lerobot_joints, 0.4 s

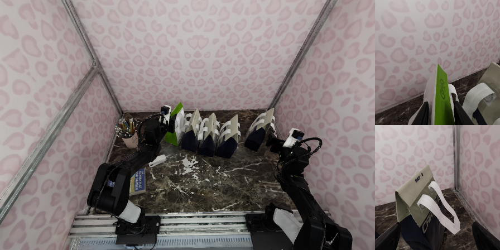R joints -19 55 22 29 -7 7, 339 -394 238, 98 -19 -8, -20 -97 -14, 89. L joints -17 89 51 36 8 5, 465 144 269, 91 -42 -6, -42 -91 -6, 32. Camera -103 70 877, 63 0 -77, -2 -100 -1
{"right_j1.pos": -19.1, "right_j2.pos": 54.6, "right_j3.pos": 21.7, "right_j4.pos": 29.3, "right_j5.pos": -7.2, "right_j6.pos": 7.2, "right_grip.pos": 100, "left_j1.pos": -16.6, "left_j2.pos": 89.2, "left_j3.pos": 51.0, "left_j4.pos": 35.6, "left_j5.pos": 8.3, "left_j6.pos": 4.5, "left_grip.pos": 35}

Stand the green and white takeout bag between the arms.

{"right_j1.pos": -19.1, "right_j2.pos": 54.6, "right_j3.pos": 21.7, "right_j4.pos": 29.3, "right_j5.pos": -7.2, "right_j6.pos": 7.2, "right_grip.pos": 100, "left_j1.pos": -16.5, "left_j2.pos": 87.0, "left_j3.pos": 51.0, "left_j4.pos": 34.2, "left_j5.pos": 8.9, "left_j6.pos": 4.6, "left_grip.pos": 0}
